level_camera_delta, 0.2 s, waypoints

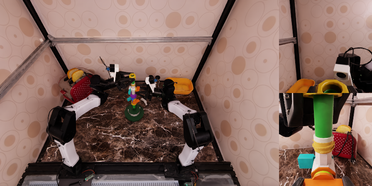R -3 590 521, -98 -2 18, 18 0 98, 46. L -39 489 525, 95 -28 13, 14 1 -99, 36. Camera 878, 1 77 64, 100 -1 0

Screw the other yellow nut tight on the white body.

R500500500500500500489 L500501501500500500489
